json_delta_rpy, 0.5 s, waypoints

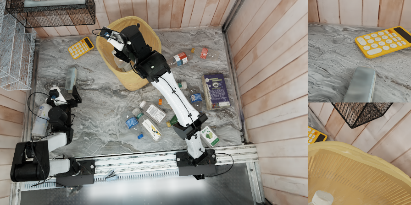R 465 2 392, 73 47 -49, 67 -61 43, 28. L 377 319 126, 98 11 -19, 12 -99 4, 94. Camera 21 -95 1075, 26 -2 -97, -8 -100 0

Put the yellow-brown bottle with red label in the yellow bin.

{"right": {"position": {"x": 72.4, "y": -27.2, "z": -133.7}, "rotation": {"roll": 6.2, "pitch": 21.9, "yaw": -17.5}, "grip": 0.05}, "left": {"position": {"x": 0.0, "y": 0.0, "z": 0.1}}}
